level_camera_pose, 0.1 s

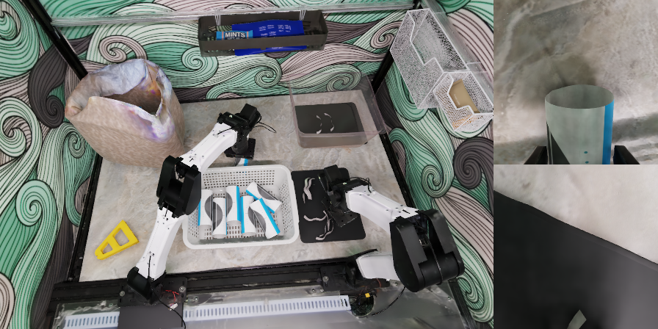R 294 902 311, 23 97 12, 47 0 -88, 38. L -32 872 528, 5 98 20, 99 -2 -15, 50. Camera 919, -1 87 49, 100 2 0
R573726328523597512547500412038 L492718382505598520599498485050

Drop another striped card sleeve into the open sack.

R573727328522597512547500412010 L492722382503598518599500485038
